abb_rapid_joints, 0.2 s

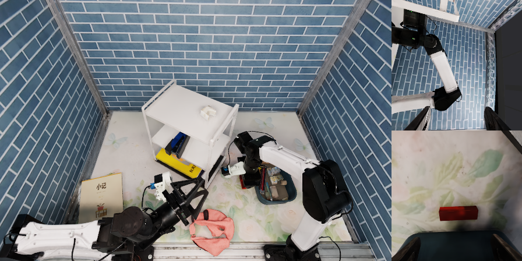R joints 26 102 72 -59 2 -69, 292 -172 69, 3 -2 -100, 100 8 3, 85. L joints -88 38 36 12 -35 -96, 105 40 376, 60 -79 14, 7 23 97, 64. Camera -125 63 893, 64 -2 -77, -1 -100 1
T_ROB_R: MoveAbsJ [26.1,102.0,72.2,-59.4,2.0,-69.4], vmax, fine, tool0;
T_ROB_R: g_MoveTo 84.5;
T_ROB_L: MoveAbsJ [-88.0,38.4,36.4,12.0,-35.1,-95.6], vmax, fine, tool0;
T_ROB_L: g_MoveTo 64.2;

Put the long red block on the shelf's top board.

T_ROB_R: MoveAbsJ [26.1,102.0,72.2,-59.4,2.1,-69.4], vmax, fine, tool0;
T_ROB_R: g_MoveTo 84.7;
T_ROB_L: MoveAbsJ [-87.8,38.8,36.6,12.3,-36.6,-97.1], vmax, fine, tool0;
T_ROB_L: g_MoveTo 65.3;
